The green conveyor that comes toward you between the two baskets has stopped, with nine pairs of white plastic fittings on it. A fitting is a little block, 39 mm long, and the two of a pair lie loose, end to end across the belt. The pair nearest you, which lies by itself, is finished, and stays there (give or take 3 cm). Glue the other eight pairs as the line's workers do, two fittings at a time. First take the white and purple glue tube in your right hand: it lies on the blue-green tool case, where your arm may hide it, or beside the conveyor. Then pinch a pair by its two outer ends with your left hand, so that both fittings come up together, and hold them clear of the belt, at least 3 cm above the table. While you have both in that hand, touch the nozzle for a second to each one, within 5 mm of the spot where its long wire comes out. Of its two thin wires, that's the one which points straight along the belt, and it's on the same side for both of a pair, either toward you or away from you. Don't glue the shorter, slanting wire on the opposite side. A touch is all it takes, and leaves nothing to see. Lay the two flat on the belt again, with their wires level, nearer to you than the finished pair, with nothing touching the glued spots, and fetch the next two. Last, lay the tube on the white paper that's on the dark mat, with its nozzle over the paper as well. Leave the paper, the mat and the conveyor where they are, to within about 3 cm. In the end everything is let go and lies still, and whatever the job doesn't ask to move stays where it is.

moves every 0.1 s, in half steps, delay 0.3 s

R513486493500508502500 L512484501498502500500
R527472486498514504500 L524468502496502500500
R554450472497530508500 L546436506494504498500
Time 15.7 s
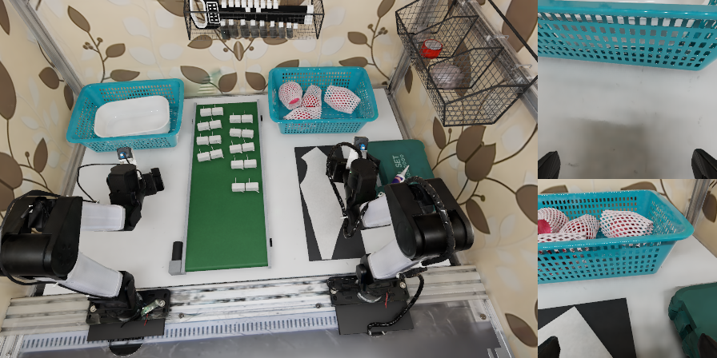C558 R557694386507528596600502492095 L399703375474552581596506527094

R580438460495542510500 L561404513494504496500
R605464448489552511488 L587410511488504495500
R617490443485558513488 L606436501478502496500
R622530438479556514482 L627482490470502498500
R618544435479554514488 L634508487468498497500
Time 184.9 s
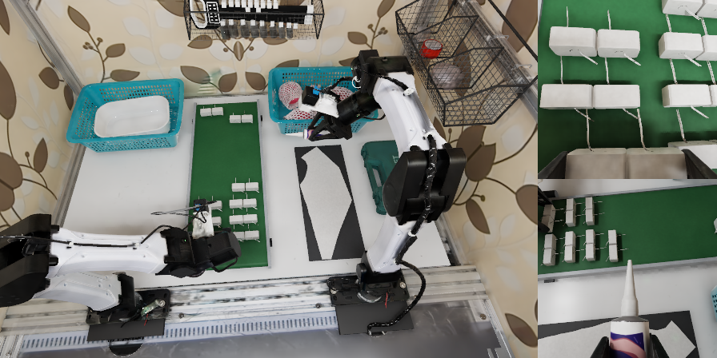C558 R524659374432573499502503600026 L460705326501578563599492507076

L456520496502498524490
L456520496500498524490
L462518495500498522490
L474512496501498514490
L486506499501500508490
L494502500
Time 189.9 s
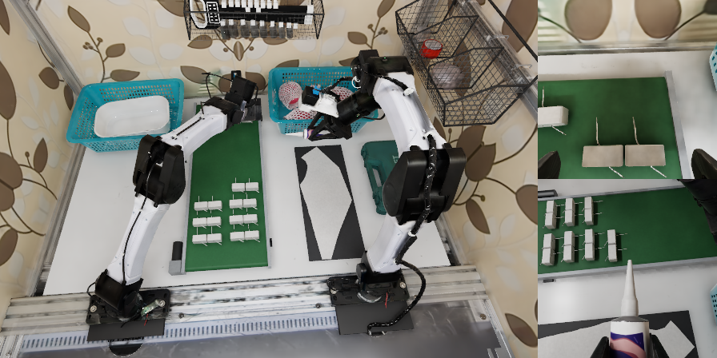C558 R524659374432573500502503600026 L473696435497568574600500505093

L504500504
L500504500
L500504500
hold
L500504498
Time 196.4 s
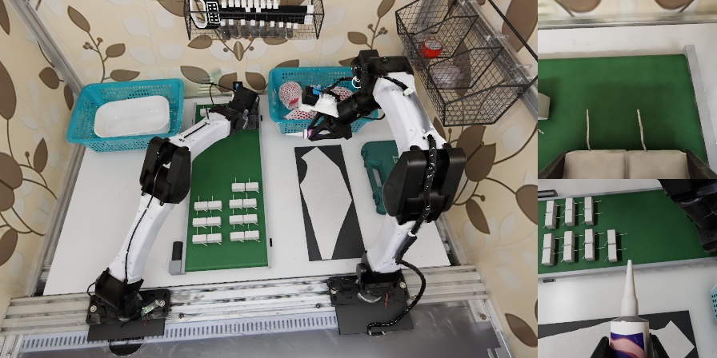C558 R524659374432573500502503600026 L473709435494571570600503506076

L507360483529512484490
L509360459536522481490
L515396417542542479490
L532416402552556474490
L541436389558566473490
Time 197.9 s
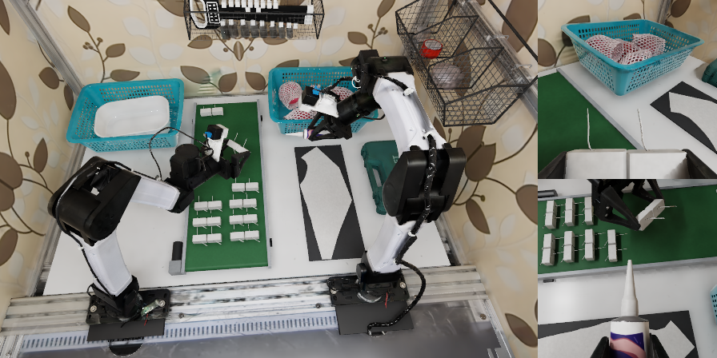C558 R523659374432573499501503600026 L477684382570516570572489431076

R400516470520470506490 L507472458525522492490
R420526491520480506490 L502494474512514497490
R435526511518486505490 L502510480506508500490
R458524527514494505490 L499518482502506502490
R471530532504498500490 L499520484500506504490
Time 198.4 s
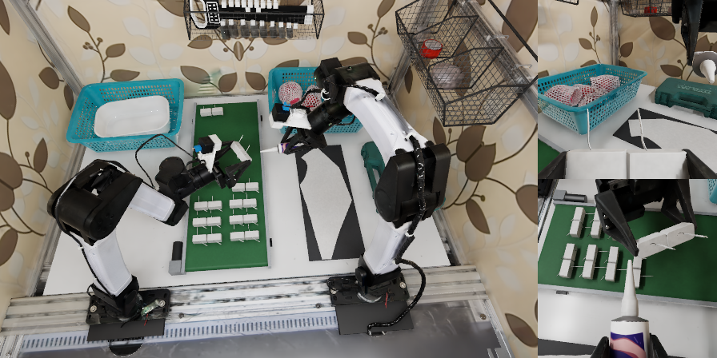C558 R506663365433573485480502598026 L480673373582495557557498418076

R484526525 L501518486500504504490
R489514515 L501510492
R491494511508500503490 L500504498
R491488509508498503490
R491488507508498503490
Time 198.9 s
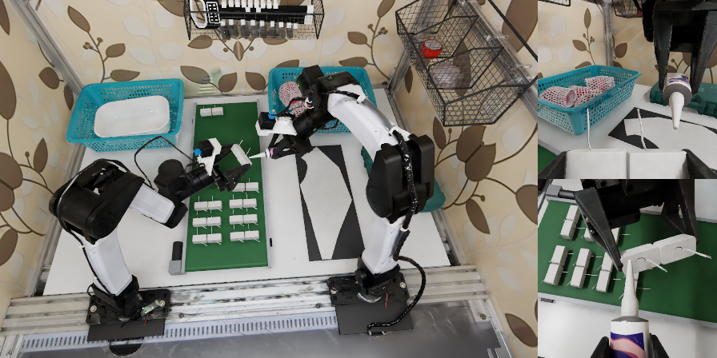C558 R500670368434573483476501597026 L480674371583494555555499417076

R492488505508498503490
R492488505508500503490
R494488505506500502490
R498490506
R500490504
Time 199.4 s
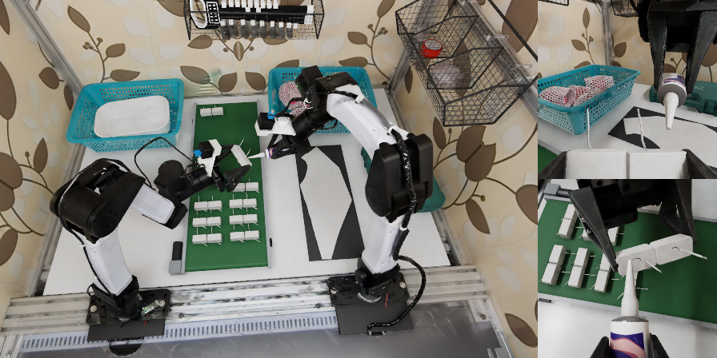C558 R499670368433573483476500597026 L480675371584495555555500416076

R500494502
hold
hold
hold
hold
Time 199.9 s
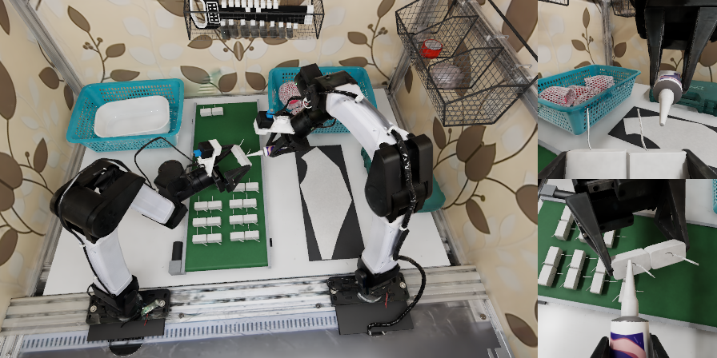C558 R499669369433573485476498597026 L480675371584495555555500416076

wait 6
R498502502
R494508505498498500490
R494516505496498498490
R493524507494498498490
R494532503490498495490
R494540503488498495490
R496542504488498495490
R496538502488498495490
R496538502488498495490
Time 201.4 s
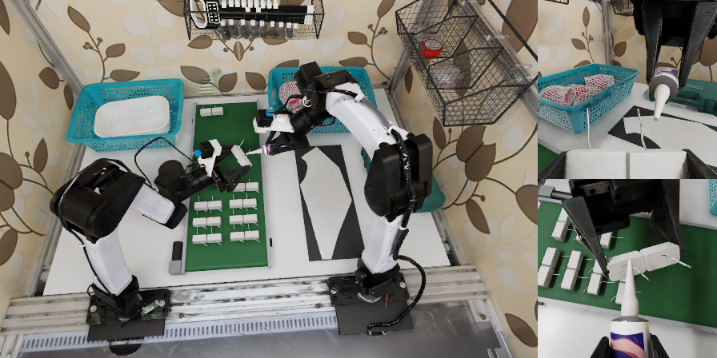C558 R498669370433572485476497597026 L480675371584495555555500416076

R496538502488498495490
R498534500490498495490
R498530500492498497490
R498526498492498497490
R498526498492498497490
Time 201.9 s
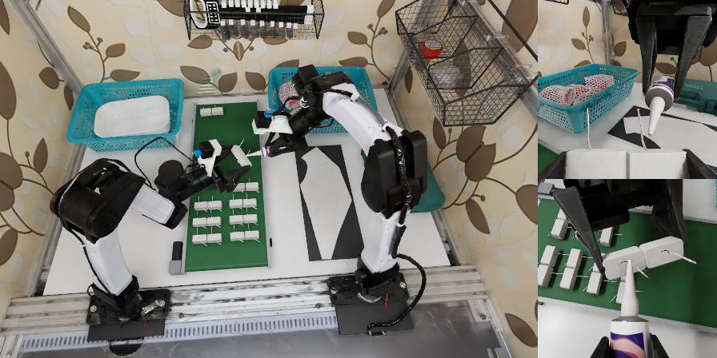C558 R498672371434573483476500597026 L480675371584495555555500416076

R498526498492498497490
R498526498492498497490
R498524498492498497490
R498516498
R498508496
R498502496
R498500496 L500496500
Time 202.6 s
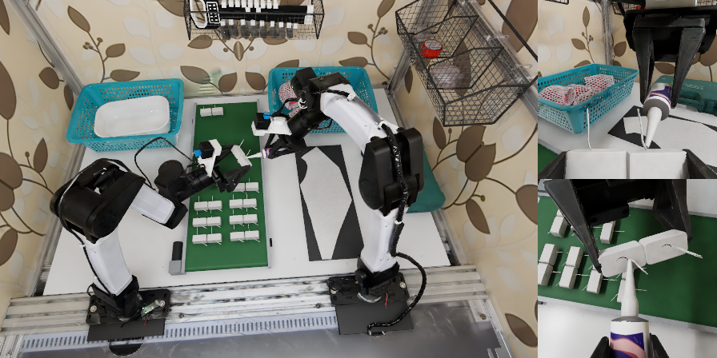C558 R498675371434573481476503597026 L480675371584495555555500416076

R500500496 L500496500
R500500496 L500496500
R500500496 L500496500
R500500496 L500496500
L500496500
L500496500
L500496500
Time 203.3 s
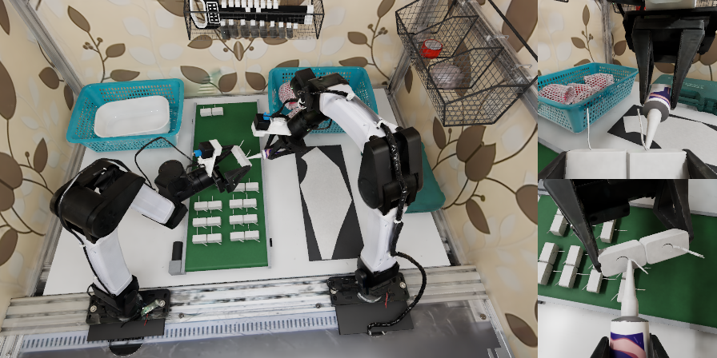C558 R498675371435573481475504597026 L480676371584496555555499416076

L500496500
hold
L500496500
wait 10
R500480496506500502490
R502460494512500505490
R505426488523500510490
R507392485533502513490
R498400504533500513490 L500506500
R490424529527502512490 L500512500494500501490
R482476547514502505490 L500514500494500503490
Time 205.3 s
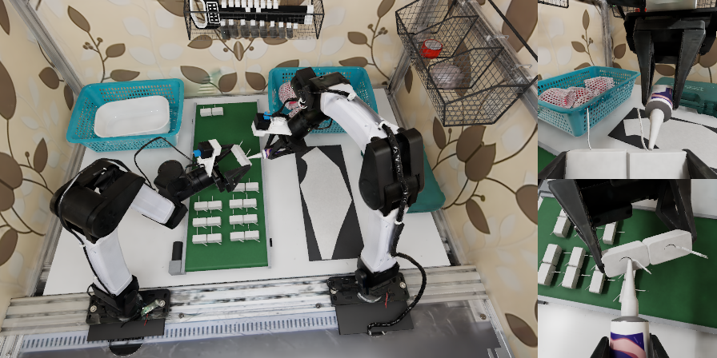C558 R498672370434573482475501597026 L480674371584493554555501416076

R482516551502502500490 L500514500494500503490
R485542541494502498490 L500514500494502503490
R489544535494502498490 L500512500
R496518524 L500508498
R498496520506502502490 L500504500
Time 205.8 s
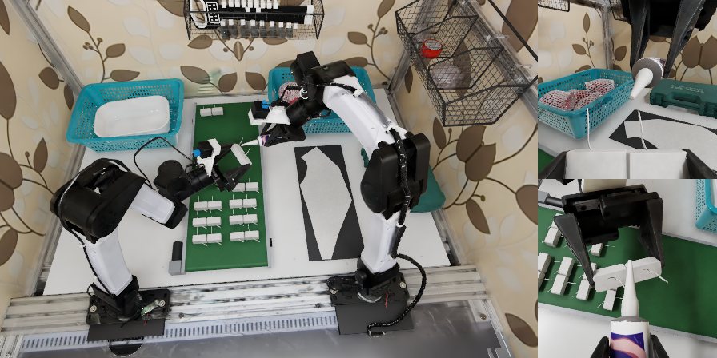C558 R495665373432572487474492596026 L480674371584493555555501416076

R499482518510502505490
R499482516510504505490
R501486514508504503490
R501486514508504503490
R501486514508502503490
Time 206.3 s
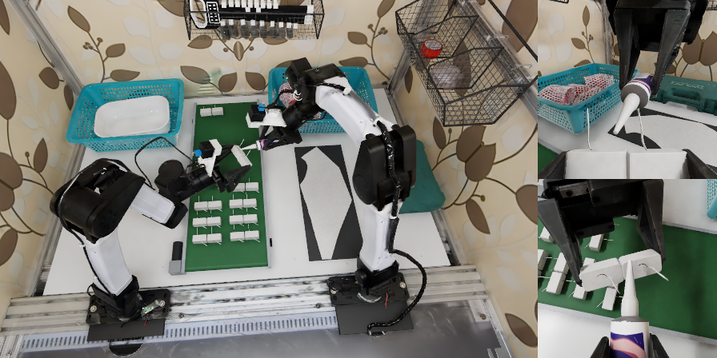C558 R494671375433573484473497596026 L480675371584495555555500416076

R501486512508502503490
R501488512508502503490
R501492508
R502492504
R504494500
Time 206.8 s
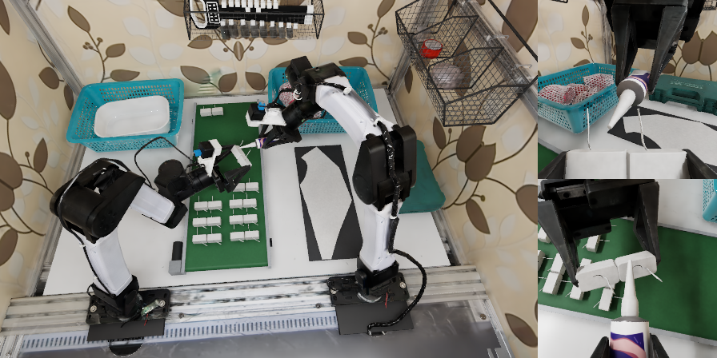C558 R493670376432572485473495596026 L480675371584495554554500416076

R504494498
R502494498
R502496498
hold
hold
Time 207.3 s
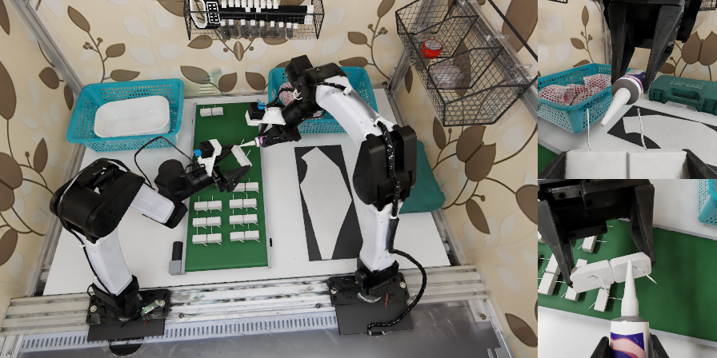C558 R493669377432572487474493596026 L480675371584495554554500416076

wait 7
R500506502
R498508506
R495514508496500498490
R495518512
R493526511494500498490
R493532511492500497490
R493538511490500497490
R495538512490500497490
R493536509490500497490
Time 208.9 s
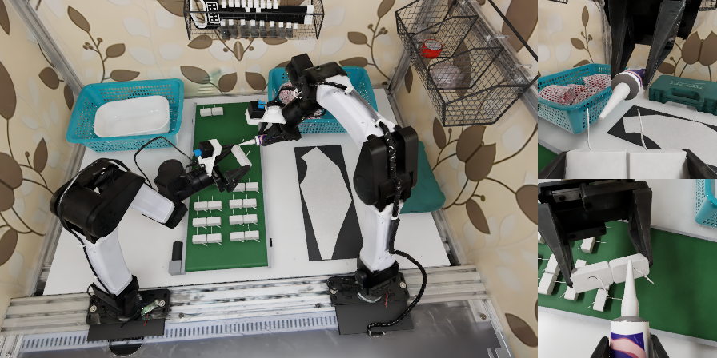C558 R493669377432572487474492596026 L480675371584495554554500416076

R493534509492500497490
R495534510492500497490
R495530510492500497490
R495528510492500497490
R495526508494500498490
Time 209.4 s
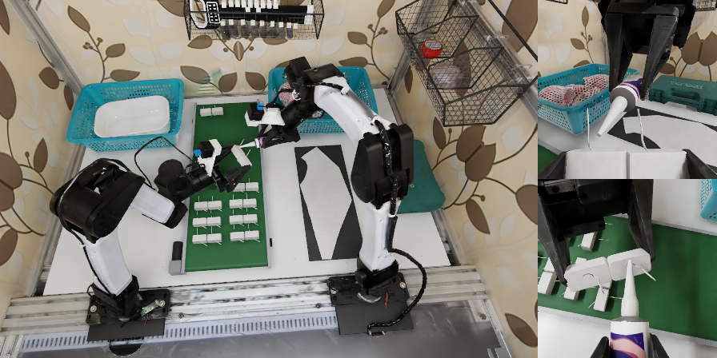C558 R493672378433572485474496596026 L480675371584495554554500416076

R495522508
R495522508
R495522508
R495518508
R496510506
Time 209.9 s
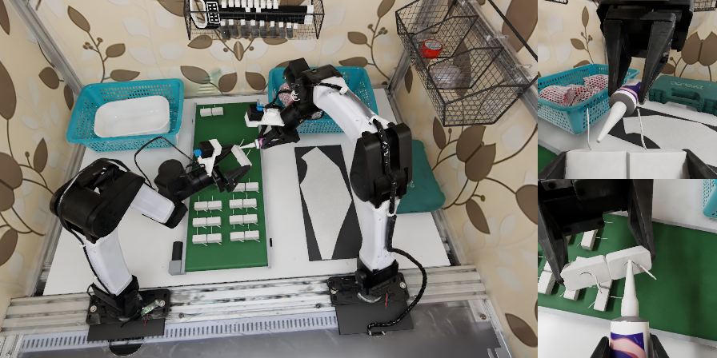C558 R493673378433573484474497597026 L480675371584495554554500416076

R498504504
R500504502
hold
hold
hold
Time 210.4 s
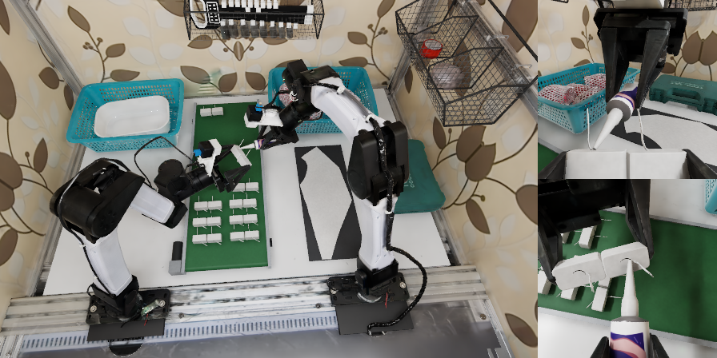C558 R492675379433573483474498597026 L480675371584495554554500416076

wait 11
R502484496504500502490
R503468492508500503490
R505438486515500507490
R508408481523500510490
R543396488525500512490
R575398494525500512490 L500506500
R613428493508514505490 L500510500
R632452485492526501490 L500510500
R619464466482532499490 L501514486490492503490
R602472452476532498490 L504518472484486505490
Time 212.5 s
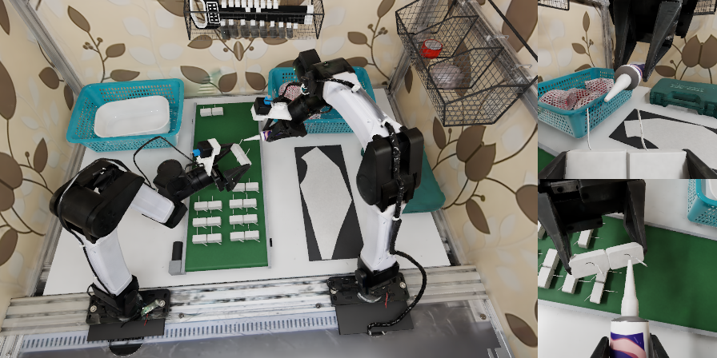C558 R499665380431572492477489597026 L480674371584493554554501416076

R570474452478526500490 L506526446469474505490
R552478458482522501490 L508538428457464508490
R527482464488514501490 L505552416445450511490
R515482469492508501490 L499564416437438515490
R506480474 L489580419430428518490
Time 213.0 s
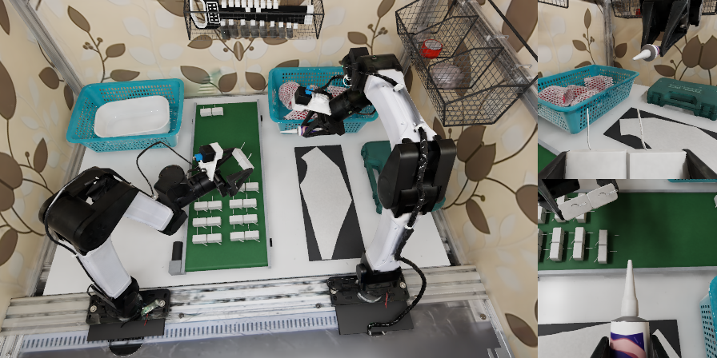C558 R521662379432573499497498600026 L483673364581497558558497419076

R504480476 L476598424428422524490
R502480478 L464608425425418530490
R502480480 L462598427429416530490
R501482482 L458586422433414531490
R501488488 L451584416437416533490
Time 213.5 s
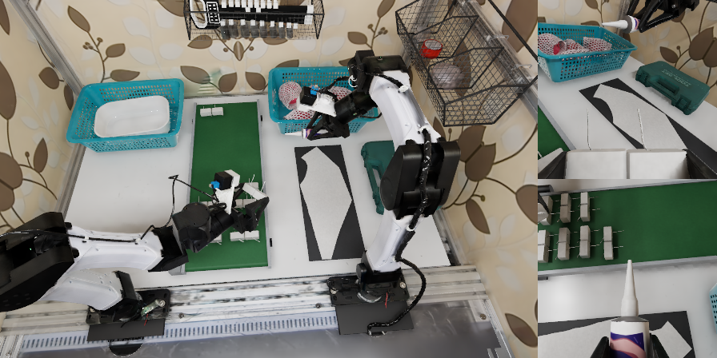C558 R523662377432574498501503600026 L491675340566521572575474439076

R500496494 L439600417444420542490
L429612414448426548490
L415618439465440553490
L400618470483456557490
L396610495495470558490
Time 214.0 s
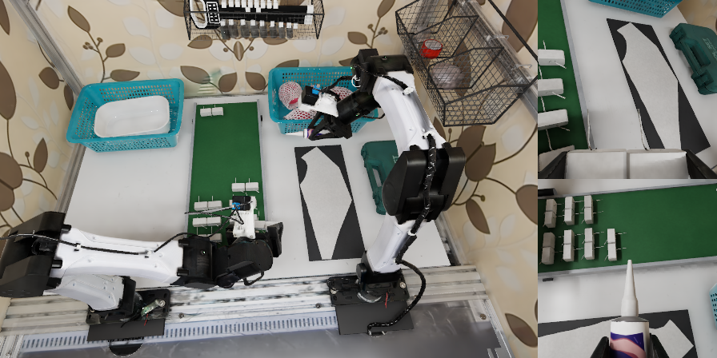C558 R524659375432574499502503600026 L497684319533561573593465488076

L413598503502482554490
L432580502502490546490
L444564503503494538490
L450550504503498534490
L452546504503498532490
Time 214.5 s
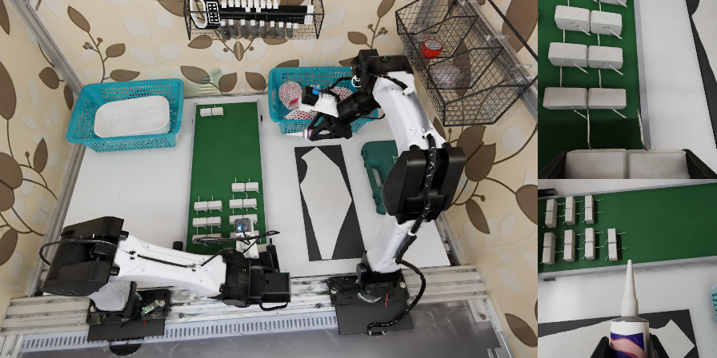C558 R524659374432573499502503600026 L488701314505571570599487507076

L452540504504498530490
L453534504504498528490
L455528504504498526490
L457526505504500526490
L455526504504500526490
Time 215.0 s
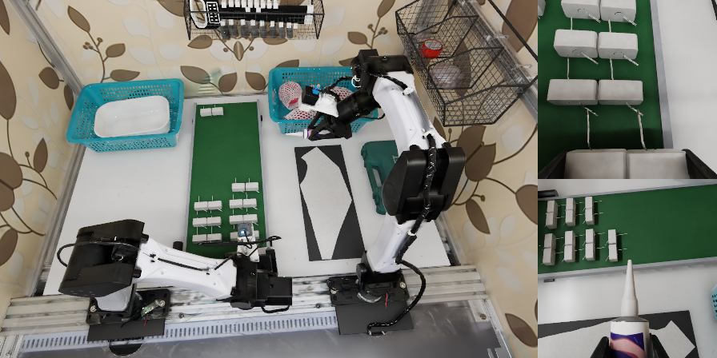C558 R524659374432573499502503600026 L487705314501571570599491508076

L457524505504500526490
L459520505504500522490
L472510504503500516490
L484500505503500508490
L496496504
L500496504
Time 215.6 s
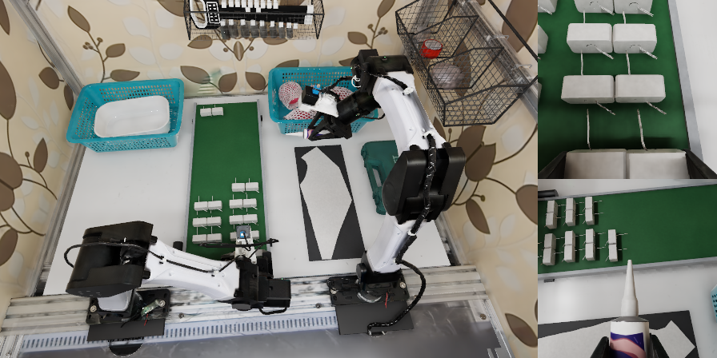C558 R524659374432573499502503600026 L482709314494571570600501508076

L502498502
hold
hold
hold
hold
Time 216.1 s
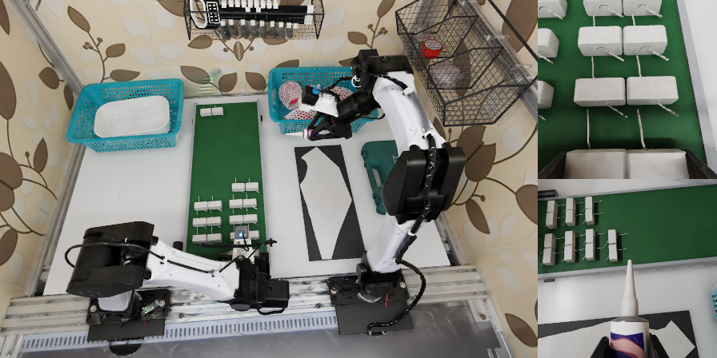C558 R524659374432573499502503600026 L481708315492570571600503508076

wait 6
L502498500500500498519
L502498500500500498519
L502498500500500498514
hold
hold
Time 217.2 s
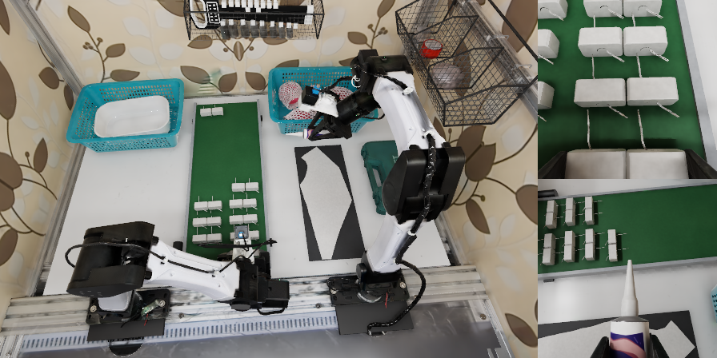C558 R524659375432573499502503600026 L481708315492569571600503508086

hold
L502480500499500492500
L502460500499500484500
L502426500498500470500
L500402502499500460500
L487404537499500462500
L476418572500498472500
L462456619501500490500
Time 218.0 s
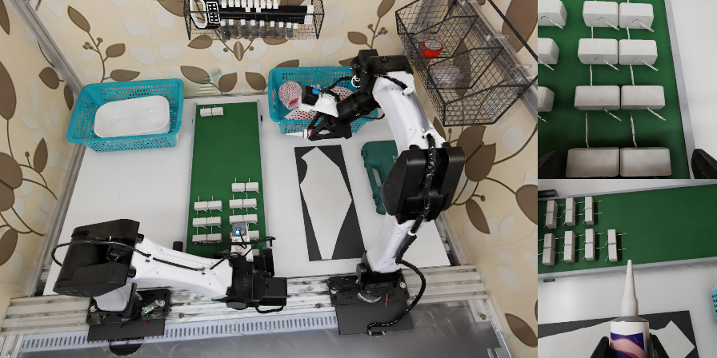C558 R524659375432573499502503600026 L483702315499570572599493508093

L462482639500504502500
L468500648497510510500
L480500649497516510500
L488496649500520506500
L493496652500522506500
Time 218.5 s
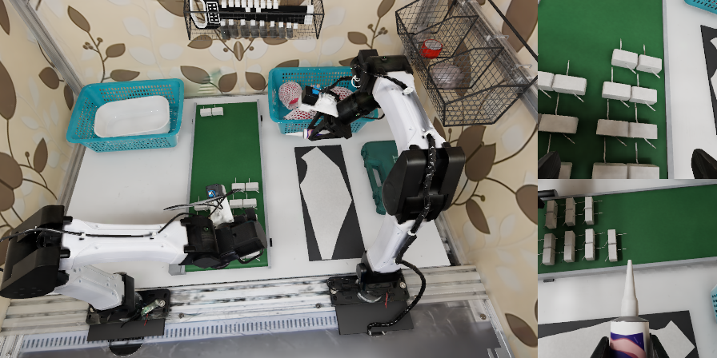C558 R524659375432573499502503600026 L472689339500568573596481518093

L499490656502522504500
L505480663504522502500
L504478667506522500500
L500480669506520500500
L494482668506520502500
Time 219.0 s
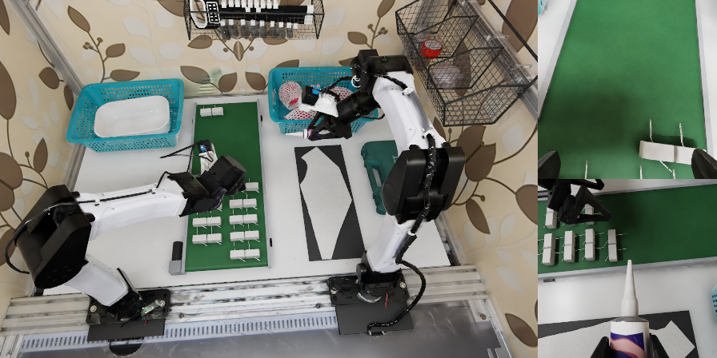C558 R524659375432573499502503600026 L462691370493570571597489520093

L492482668506518502500
L490480668506518502500
L486482665506516502500
L483488661504516504500
L479496659501514506500
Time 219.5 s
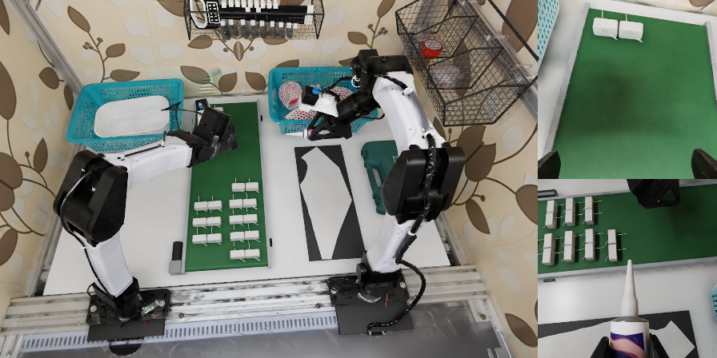C558 R524659375432573499502503600026 L455689401491569572598493519093

L482514639497514508500
L484532619493514507500
L492550576490514505500
L498558546486512503500
L506544519488512501500
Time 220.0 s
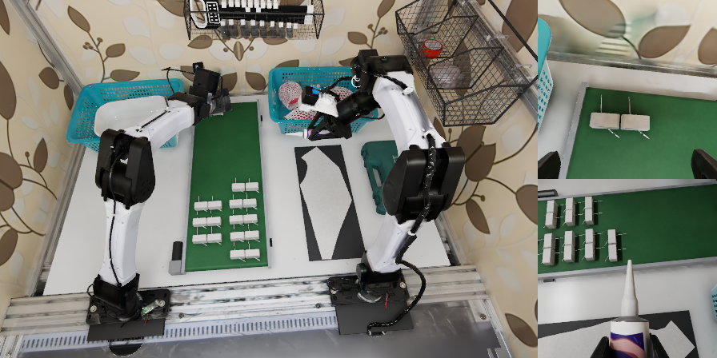C558 R524659375432573499502503600026 L448688438488565575598497518093

L511522511494512498500
L514504505498510496500
L513496509502508494500
L511494511502508494500
L513492513504508494500
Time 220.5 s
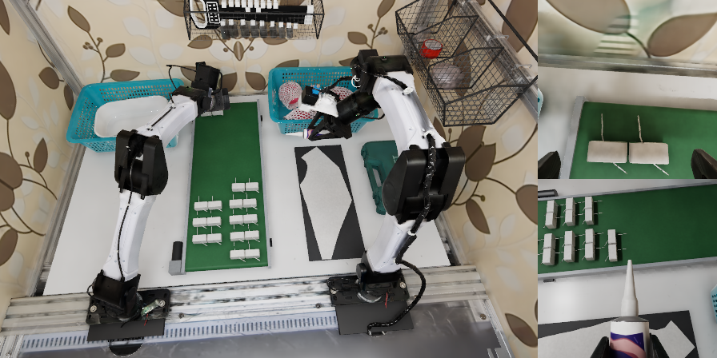C558 R524659375432573499502503600026 L446696442487570570599501516093

L509494511504506496500
L505500508502504496500
L503502506
L501502506
L500500504
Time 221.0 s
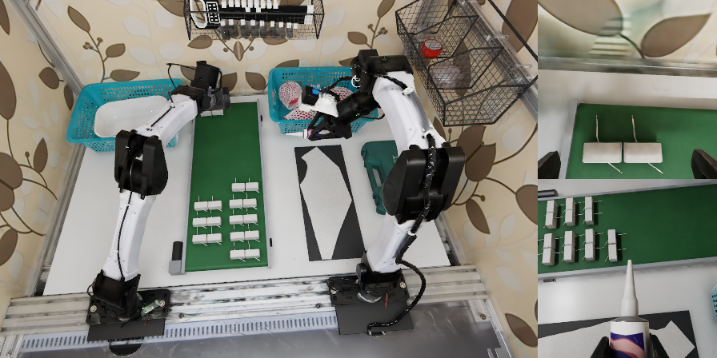C558 R524659375432573499502503600026 L447695443491570570599500514093

L502496502
L500496502
hold
hold
L498512502500500502500
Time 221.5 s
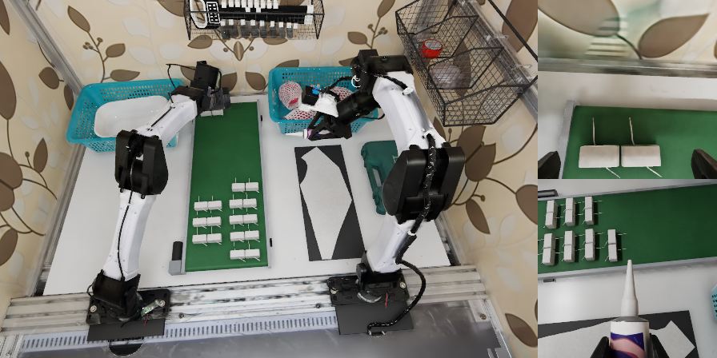C558 R524659375432573499502503600026 L448696443492570571599499513093

L496528506496500504500
L494544503494500503500
L492552501492498503500
L490546495490498503500
L492536495492498503500
L495526494494500503500
L495524492494500503500
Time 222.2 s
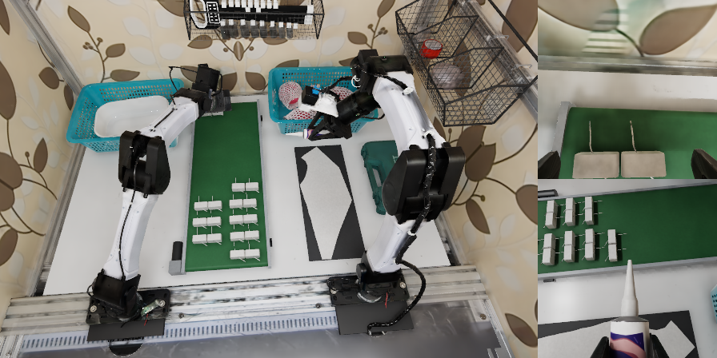C558 R524659375432573499502503600026 L447701445491571570599500513093

L495524492494500503500
L495530492492500503500
L495536490492498503500
L495536492492498503500
L495526492494498501500
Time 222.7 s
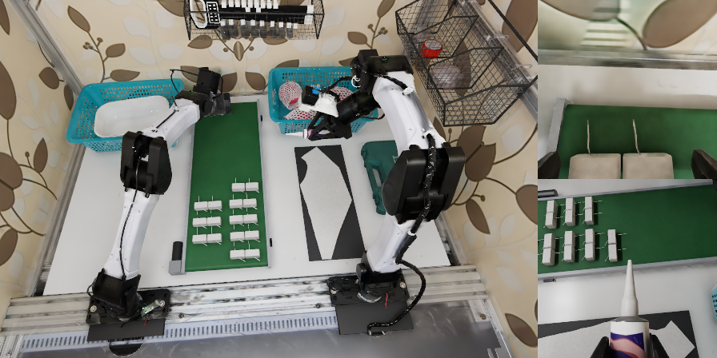C558 R524659375432573499502503600026 L447704445491572569599501513093

L495516492
L495510494
L495510494
L495510494
L495510494
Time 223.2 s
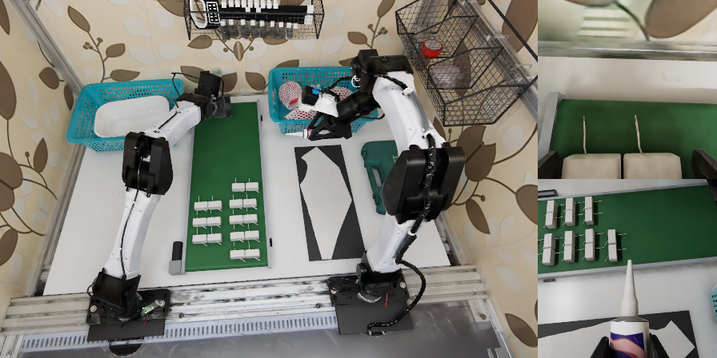C558 R524659375432573499502503600026 L447707444490573567599501513093

L495510494
L497510494
L497508494
L498506496
L498504496
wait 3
L500496500
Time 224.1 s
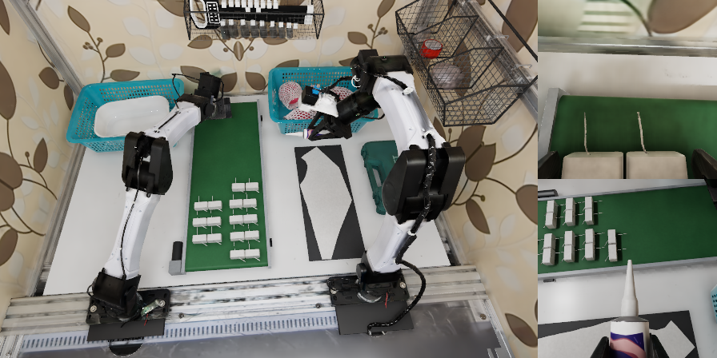C558 R524659375432573499502503600026 L447708444490574566599502513093

L500496500
L500496500
L500496500
L500496500
L500494500
L500496500500502500467
L500496500500502500467
L500496500500502500483
L502494500500502500485
L502494502500502500485
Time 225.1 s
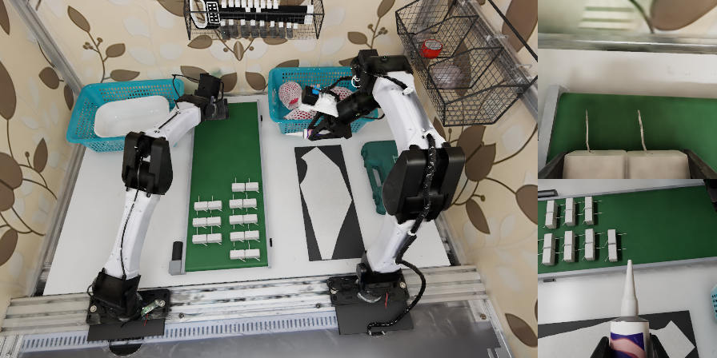C558 R524659375432573499502503600026 L446709443490575566599502513076

L502494502500500500485
L502474504504500498490
L502454504508500499490
L503422506514500495490
L503390508519500494490
L513358493529508490490
L522340478537516487490
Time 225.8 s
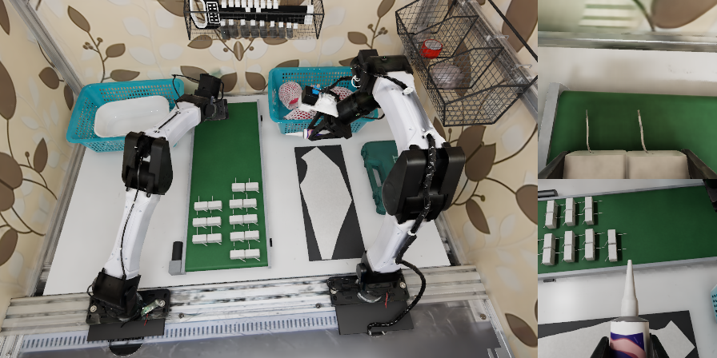C558 R524659375432573499502503600026 L446709443489575565599502513076

L541362437546534482490
L565382417556548477490
L581406400562560475490
L600408404569566472490
L608402405573570470490
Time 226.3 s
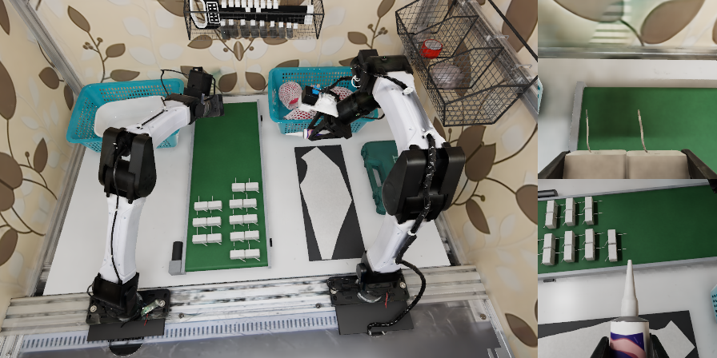C558 R524659375432573499502503600026 L446695433497569572600498506076

L609392401575572468490
L605384394575572468490
L602380388577572468490
L600382378575572468490
L597388368573572468490
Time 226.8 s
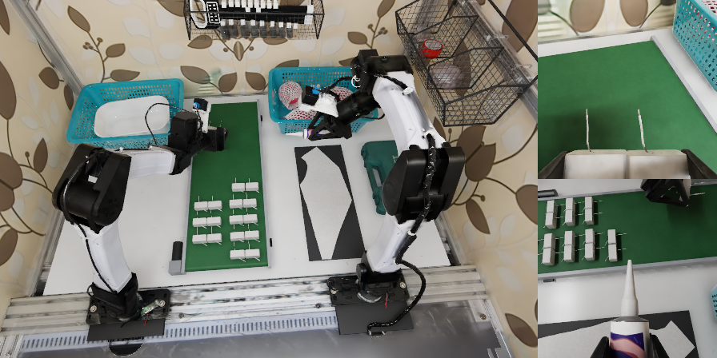C558 R524659375432573499502503600026 L458693405537546581593486466076

R485500491500494500490 L589394371571568470490
R469500483500488500490 L581396374567564469490
R439502467502478500490 L565404397558552475490
R408502450504468500490 L551422416550544478490
R396512453512466503490 L535448445535530485490
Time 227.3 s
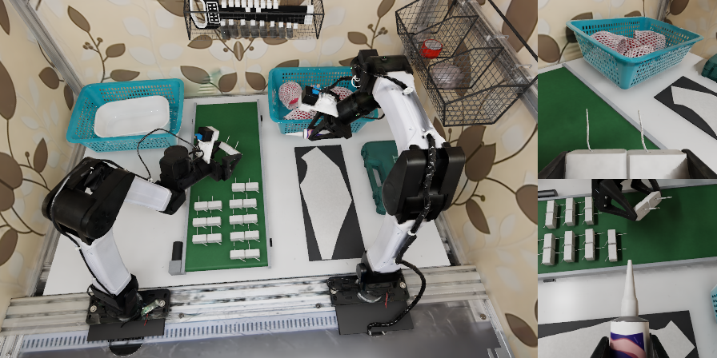C558 R523659374432573499502503600026 L472686384568519571573488433076

R399520462518468505490 L523468464523520492490
R421532481516478505490 L516480475514512495490
R436530499514486505490 L512486481510508497490
R459530515508492503490 L511490483508508497490
R472538520500496500490 L509492485508508499490
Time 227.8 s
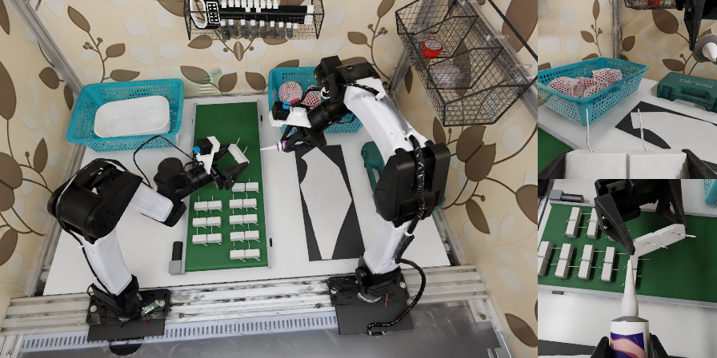C558 R506663367433573487481500598026 L478676373581498558558497419076

R485536515 L509496487506506499490
R489522507 L505502492
R494504500 L502504496
R494500498
R494500496
